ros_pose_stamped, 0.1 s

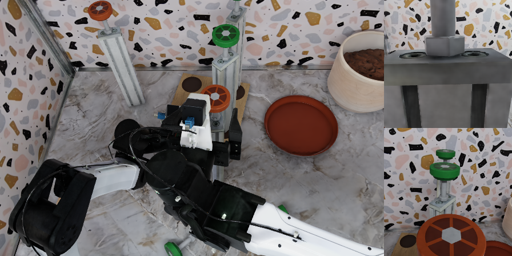R 316 14 380, 98 -18 -5, -18 -98 5, 86. L 351 6 249, 7 -99 15, -100 -8 -1, 61. Camera 0 -10 853, 51 10 -85, 6 -100 -8
right_pose: {position: {x: 0.3161, y: 0.0143, z: 0.3802}, orientation: {x: 0.725, y: -0.048, z: 0.683, w: 0.080}}
right_gripper: {position: 0.0861}
left_pose: {position: {x: 0.3511, y: 0.0056, z: 0.2493}, orientation: {x: 0.473, y: -0.446, z: 0.561, w: 0.513}}
left_gripper: {position: 0.0607}

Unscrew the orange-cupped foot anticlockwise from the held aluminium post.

right_pose: {position: {x: 0.3418, y: 0.0067, z: 0.3779}, orientation: {x: 0.710, y: -0.123, z: 0.682, w: 0.125}}
right_gripper: {position: 0.0875}
left_gripper: {position: 0.0200}
